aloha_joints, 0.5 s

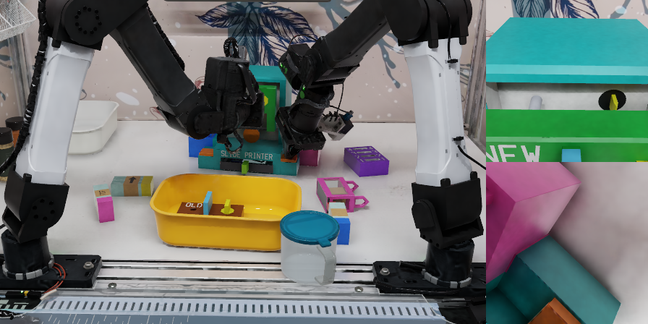R joints 29 106 67 -22 1 95, 385 -97 49, 43 22 -88, -81 -34 -48, 0. L joints -51 109 52 48 -41 -7, 392 -2 155, 98 -17 -13, -17 -99 0, 8. Camera -704 -27 467, 93 2 -37, 3 -100 0
[-0.897, 1.908, 0.904, 0.840, -0.707, -0.114, 0.08, 0.505, 1.847, 1.173, -0.388, 0.018, 1.650, 0.00]

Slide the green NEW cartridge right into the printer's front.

[-0.881, 1.927, 0.930, 0.829, -0.689, -0.109, 0.00, 0.507, 1.862, 1.175, -0.380, 0.023, 1.655, 0.00]
